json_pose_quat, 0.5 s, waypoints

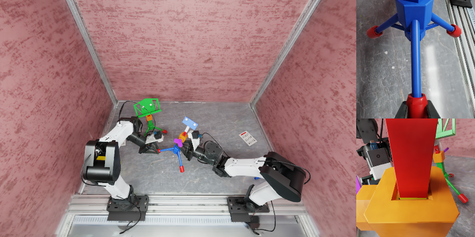R 249 51 199, 49 87 -9, 81 -49 -32, 20. L 237 173 140, -17 -72 -67, -98 3 21, 20. Camera -120 75 863, 63 -2 -78, 0 -100 3
{"right": {"position": [0.249, 0.051, 0.199], "rotation": [0.432, -0.689, -0.263, -0.518], "gripper": 0.020}, "left": {"position": [0.237, 0.173, 0.140], "rotation": [0.350, 0.665, -0.627, 0.206], "gripper": 0.020}}

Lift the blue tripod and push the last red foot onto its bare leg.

{"right": {"position": [0.241, 0.057, 0.193], "rotation": [0.441, -0.692, -0.279, -0.499], "gripper": 0.007}, "left": {"position": [0.240, 0.160, 0.151], "rotation": [0.369, 0.654, -0.620, 0.228], "gripper": 0.000}}
